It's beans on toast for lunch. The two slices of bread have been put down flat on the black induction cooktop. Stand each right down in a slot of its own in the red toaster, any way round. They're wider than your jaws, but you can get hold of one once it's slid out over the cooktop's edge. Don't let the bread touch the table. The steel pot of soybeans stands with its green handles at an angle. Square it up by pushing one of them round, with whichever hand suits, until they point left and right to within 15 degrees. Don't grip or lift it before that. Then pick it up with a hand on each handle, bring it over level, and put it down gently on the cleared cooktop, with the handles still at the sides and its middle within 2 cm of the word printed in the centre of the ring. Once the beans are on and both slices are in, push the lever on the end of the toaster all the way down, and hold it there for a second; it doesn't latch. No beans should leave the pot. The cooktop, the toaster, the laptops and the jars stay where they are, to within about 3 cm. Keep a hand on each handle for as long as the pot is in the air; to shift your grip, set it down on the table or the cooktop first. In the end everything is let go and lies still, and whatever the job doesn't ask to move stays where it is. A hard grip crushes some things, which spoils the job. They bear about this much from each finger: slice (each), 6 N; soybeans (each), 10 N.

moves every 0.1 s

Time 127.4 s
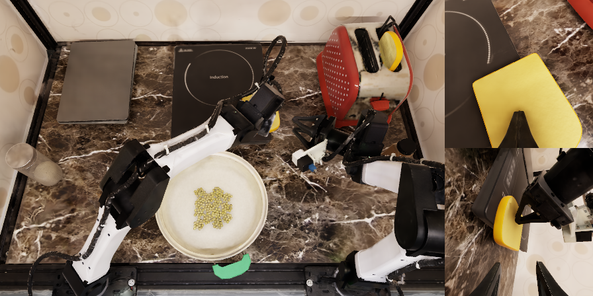C566 R547686349421526556484404521041 L525693361524575562592504460000

L509450525513494487500
L510450526514494487500
L509452525513495487500
L508459521512496489500
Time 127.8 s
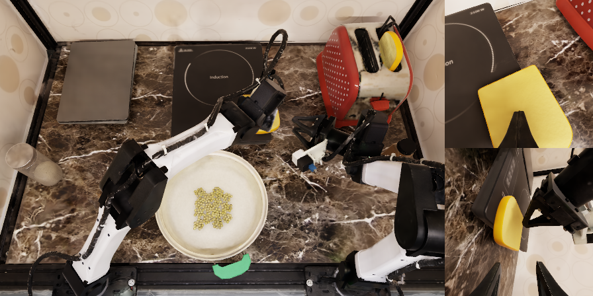C566 R547686349421525556484404521041 L527687363526571566593501462000

L507468515510497491500
L506478512507498493500
L504488508505499496500
L502496505502500498500
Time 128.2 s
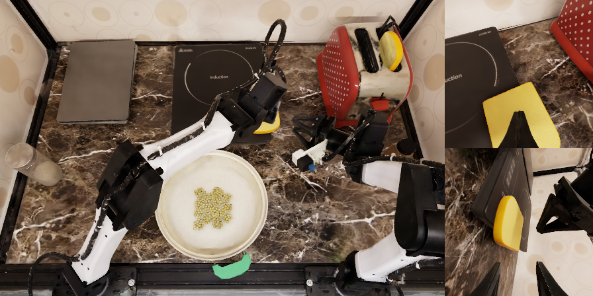C566 R547686349421525556484404521041 L529680366528564571593498464000

L501500503
L500502501
L499503501
L499505500
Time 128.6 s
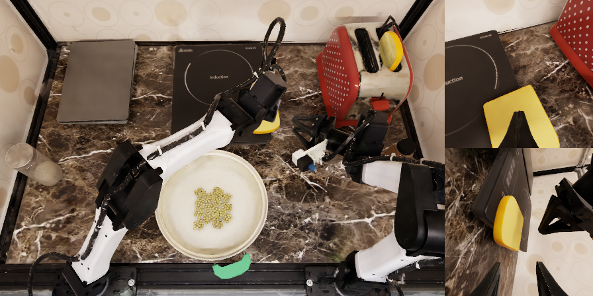C566 R547686349421525556484404521041 L529679367529563572594498465000

L500505499
L500505498
L501505498
L501505498
L501505498
L501504498
L491504493496507503500
L482505487493513507500
L473504482490518509500
